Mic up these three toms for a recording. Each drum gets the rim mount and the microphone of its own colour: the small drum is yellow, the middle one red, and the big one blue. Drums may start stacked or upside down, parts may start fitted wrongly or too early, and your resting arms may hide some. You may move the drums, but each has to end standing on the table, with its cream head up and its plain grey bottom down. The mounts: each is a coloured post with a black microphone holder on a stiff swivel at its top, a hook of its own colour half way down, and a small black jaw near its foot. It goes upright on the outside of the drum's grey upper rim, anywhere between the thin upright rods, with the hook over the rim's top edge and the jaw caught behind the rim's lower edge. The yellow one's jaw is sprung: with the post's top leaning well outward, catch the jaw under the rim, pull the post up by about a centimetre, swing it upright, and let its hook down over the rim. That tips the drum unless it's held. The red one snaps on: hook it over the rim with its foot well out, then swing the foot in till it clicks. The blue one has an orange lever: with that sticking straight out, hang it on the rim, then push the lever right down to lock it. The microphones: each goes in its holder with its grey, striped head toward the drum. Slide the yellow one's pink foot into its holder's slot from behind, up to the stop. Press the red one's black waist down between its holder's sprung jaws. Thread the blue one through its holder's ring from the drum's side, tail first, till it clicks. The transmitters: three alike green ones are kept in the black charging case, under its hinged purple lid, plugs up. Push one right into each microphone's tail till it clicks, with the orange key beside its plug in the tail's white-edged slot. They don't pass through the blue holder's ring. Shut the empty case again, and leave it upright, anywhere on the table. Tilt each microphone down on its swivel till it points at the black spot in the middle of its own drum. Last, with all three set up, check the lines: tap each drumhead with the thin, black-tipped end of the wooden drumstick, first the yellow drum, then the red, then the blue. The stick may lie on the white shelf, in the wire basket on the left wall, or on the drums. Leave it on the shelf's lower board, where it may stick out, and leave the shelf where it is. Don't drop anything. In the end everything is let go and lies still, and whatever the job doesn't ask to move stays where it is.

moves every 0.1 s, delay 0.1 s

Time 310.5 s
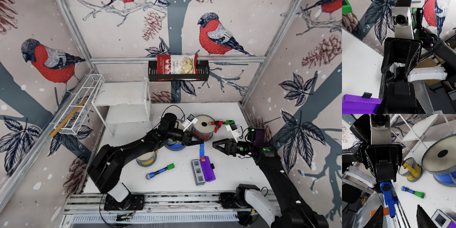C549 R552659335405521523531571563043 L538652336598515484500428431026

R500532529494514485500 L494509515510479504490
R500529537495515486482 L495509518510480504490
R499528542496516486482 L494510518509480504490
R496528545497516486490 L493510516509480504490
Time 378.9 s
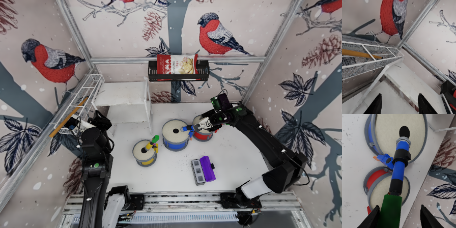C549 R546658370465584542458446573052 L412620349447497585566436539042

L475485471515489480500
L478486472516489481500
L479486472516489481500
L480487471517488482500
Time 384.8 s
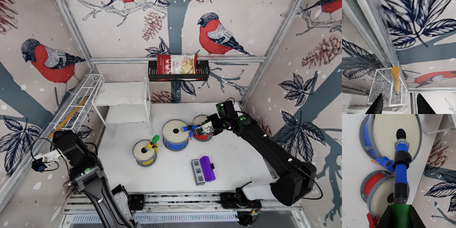C549 R547660368457576548465436569023 L387623325415511552499402519042

R493506497498498501490
R492509495496497500490
R493509495496497500490
R494508496497498500490
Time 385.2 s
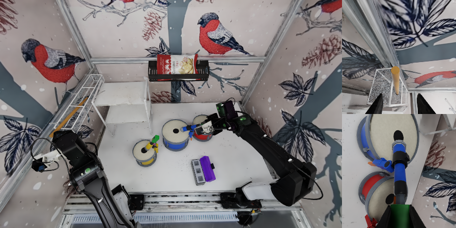C549 R546660368455575548466436569023 L387623325415511552499402519042

R495508496497498499490
R495509497497498499490
R497507498498499498490
R499505500499500498490
R502503502500502497490
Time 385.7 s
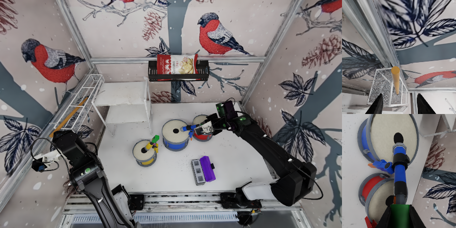C549 R545660368454575547466436569023 L387623325415511552499402519042

R504501504501503497490
R504501504501503497490
R503501503501502497490
R503501503501502497490
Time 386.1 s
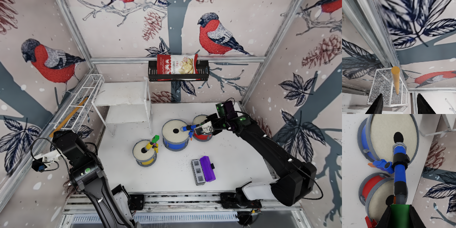C549 R545660368455575548466436569023 L387623325415511552499402519042

R503501503501502498490
R502501503501502498490
R502501503
R502501502
R501501501
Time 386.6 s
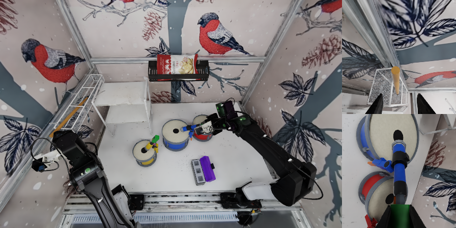C549 R546660369456575549466436569023 L387623325415511552499402519042

hold
hold
hold
hold
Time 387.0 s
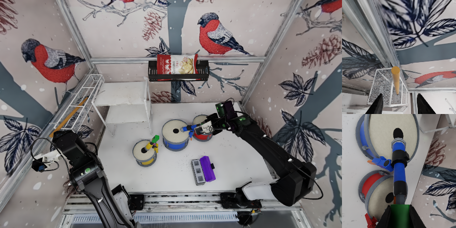C549 R546660369457576550466436569023 L387623325415511552499402519042

R497502500499500499490
R495503501
R494504501499500498490
R494505502498501497490
R494506502498500498490
R493507500497499498490
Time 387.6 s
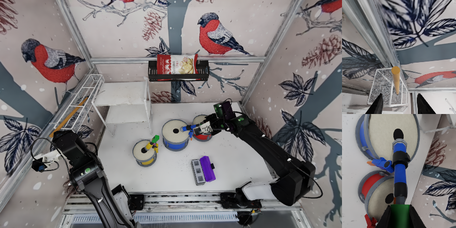C549 R545660369459576551466436569023 L387623325415511552499402519042

R492509498496498499490
R491511498495497500490
R490512497494496500490
R489514496493496501490
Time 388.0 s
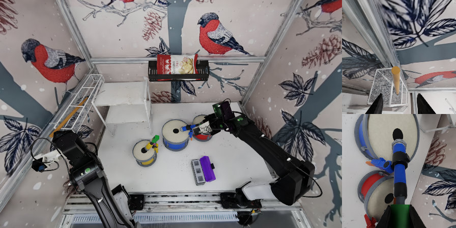C549 R544660369459576551465436569024 L387623325415511552499402519042

R489513495493496501490
R491511495494496501490
R492511494494496501490
R492511494494496500490
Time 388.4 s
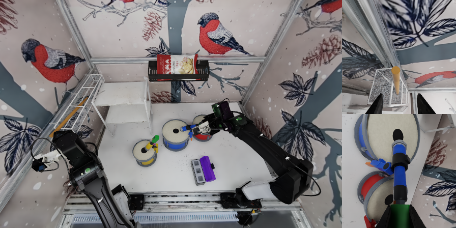C549 R544661369459576550465436569024 L387623325415511552499402519042

R492511494494496500490
R492511494494496501490
R492511494494496501490
R492510494494496501490
R492511494494496500490
R493511493494496500490
R493510493494496501490
R493511493494496501490
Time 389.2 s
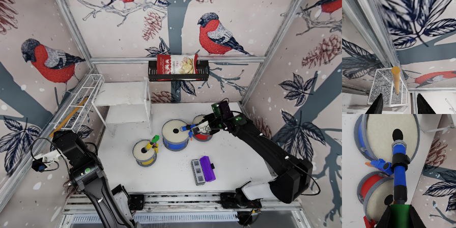C549 R543661370459576550465436569023 L387623325415511552499402519042

R493511493494496501490
R491512492494495501490
R489513491493495501490
R488514490492494501490
R486515489492494501490
R486515489492494501490
R487515488492494501490
R489513489492494502490
R492511489493495502490
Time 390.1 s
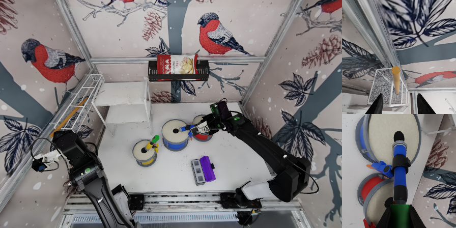C549 R542662369459577549464437569023 L387623325415511552499402519042

R492511489493495502490
R492511489493495502490
R492510489493495502490
R492510490493495502490
R492510489493495501490
R493510489494495501490
R494508491494496501490 L504498505497503502500
R496506492495497501490 L507496509495506504500
R497505493496497501490 L513492516490511507500
R498503494497498501490 L518488522487515510500
R499502495497498500490 L523483525486518513500
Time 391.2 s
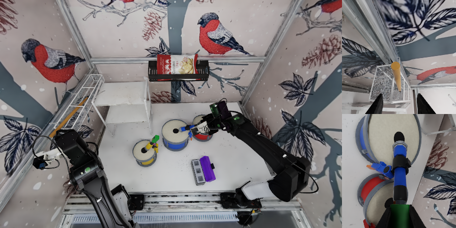C549 R542662370459577548464437569023 L389623329419513557503404526042

R500500496498499500490 L525481525485519515500
R501498498499500500490 L526481523485519517500
R503496499 L527482523485520517500
R503497499 L528483522486520518500
